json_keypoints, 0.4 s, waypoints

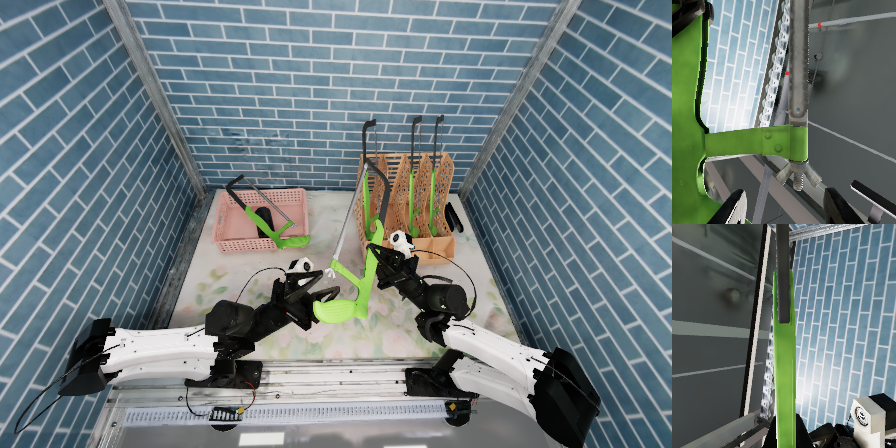R 191 -62 379, 36 76 54, 11 54 -83, 8. L 86 36 411, 27 -76 59, 20 64 74, 49. Camera -148 34 882, 63 -2 -78, 3 -100 5
{"right": {"points": [147.5, -152.9, 314.1, 189.7, -69.5, 390.7, 192.8, -54.5, 367.5]}, "left": {"points": [53.8, 127.2, 340.3, 93.3, 58.2, 436.5, 79.6, 13.8, 385.7]}}

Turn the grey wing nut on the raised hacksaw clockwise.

{"right": {"points": [146.5, -153.2, 315.4, 187.0, -69.4, 391.8, 189.5, -58.1, 375.5]}, "left": {"points": [57.1, 116.6, 354.9, 95.1, 48.9, 451.2, 84.4, 8.5, 408.4]}}
